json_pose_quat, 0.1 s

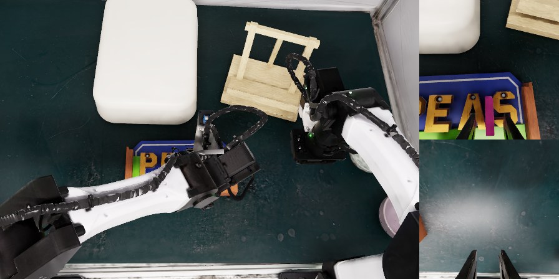R 264 -263 106, 0 0 -100, 1 -100 0, 26. L 275 -44 88, 60 -5 -80, -5 -100 3, 32. Camera -5 5 860, 38 -7 -92, -3 -100 7
{"right": {"position": [0.264, -0.263, 0.106], "rotation": [0.001, -1.000, -0.006, 0.000], "gripper": 0.026}, "left": {"position": [0.275, -0.044, 0.088], "rotation": [0.022, 0.949, -0.018, 0.315], "gripper": 0.032}}

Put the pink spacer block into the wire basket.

{"right": {"rotation": [0.001, -1.000, -0.007, -0.001]}, "left": {"position": [0.275, -0.044, 0.080], "rotation": [0.019, 0.950, -0.012, 0.312]}}
